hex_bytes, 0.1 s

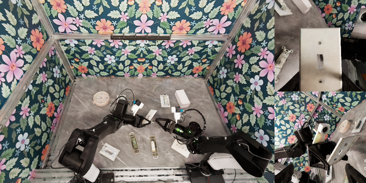R 125 719 359, -90 -6 43, 17 86 48, 91. L 65 772 378, 91 40 9, 38 -74 -55, 66. Camera 923, 1 79 61, 100 -2 0

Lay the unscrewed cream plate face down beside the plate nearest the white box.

8427C482F81B8A289A00681A8707F279486F762B90
